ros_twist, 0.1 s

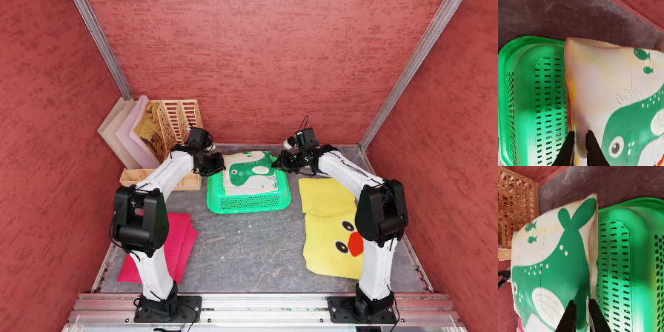R 482 -56 145, 35 61 -72, 3 -77 -64, 9. L 465 164 146, 41 -42 -81, 8 -86 49, 9. Camera -54 59 797, 63 -1 -77, 0 -100 1

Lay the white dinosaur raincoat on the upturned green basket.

right_twist: {linear: {x: 0.000, y: -0.002, z: 0.004}, angular: {x: 0.00, y: 0.00, z: 0.00}}
right_gripper: {position: 0.000}
left_twist: {linear: {x: 0.000, y: 0.000, z: 0.000}, angular: {x: 0.00, y: 0.00, z: 0.00}}
left_gripper: {position: 0.000}
